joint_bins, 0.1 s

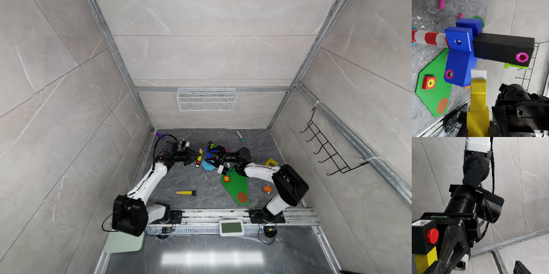R joints 37 94 46 68 -55 -61, 246 48 313, -5 98 19, 22 -18 96, 67. L joints -13 71 51 -20 52 -59, 287 103 250, 29 -88 -37, 15 -34 93, 17. Camera -122 65 910, 65 -1 -76, -1 -100 0

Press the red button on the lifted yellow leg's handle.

128 128 128 128 128 128 181 128 129 130 129 130 121 0
